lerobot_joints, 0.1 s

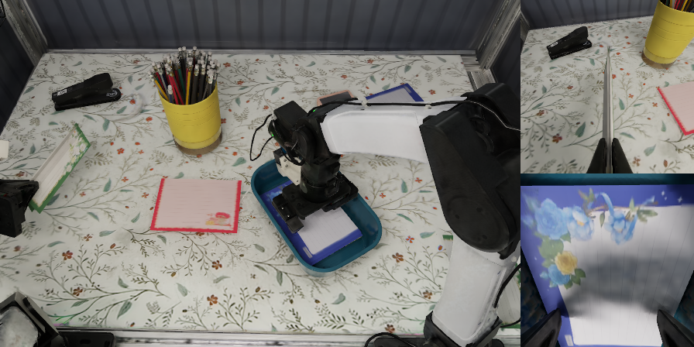R joints 36 105 65 -51 1 4, 249 -121 32, -1 -2 -100, 53 -85 1, 88. L joints 45 45 24 -28 48 41, 234 359 143, 83 -23 -50, -26 -97 1, 4. Camera -129 -41 704, 57 3 -82, 2 -100 -2
{"right_j1.pos": 35.9, "right_j2.pos": 104.8, "right_j3.pos": 65.0, "right_j4.pos": -50.9, "right_j5.pos": 1.0, "right_j6.pos": 4.4, "right_grip.pos": 99, "left_j1.pos": 44.8, "left_j2.pos": 44.7, "left_j3.pos": 23.8, "left_j4.pos": -28.3, "left_j5.pos": 48.3, "left_j6.pos": 40.5, "left_grip.pos": 4}

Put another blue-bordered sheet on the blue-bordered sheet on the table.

{"right_j1.pos": 35.4, "right_j2.pos": 106.4, "right_j3.pos": 64.0, "right_j4.pos": -48.9, "right_j5.pos": 1.0, "right_j6.pos": 3.5, "right_grip.pos": 100, "left_j1.pos": 44.8, "left_j2.pos": 44.7, "left_j3.pos": 23.8, "left_j4.pos": -28.3, "left_j5.pos": 48.3, "left_j6.pos": 40.5, "left_grip.pos": 0}
